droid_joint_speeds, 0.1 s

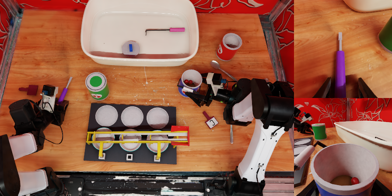R joints -5 130 39 81 -74 -9, 376 -176 47, 37 93 -5, 93 -37 -1, 76. L joints 19 85 12 31 28 23, 306 322 14, 78 -23 -58, -29 -96 0, 40. Camera -12 18 860, 38 -3 -93, 1 -100 3

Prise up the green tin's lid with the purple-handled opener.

[0.00, 0.00, 0.00, 0.00, 0.00, 0.00, 0.60, 0.01, 0.06, 0.04, 0.00, 0.02, 0.01, 0.54]
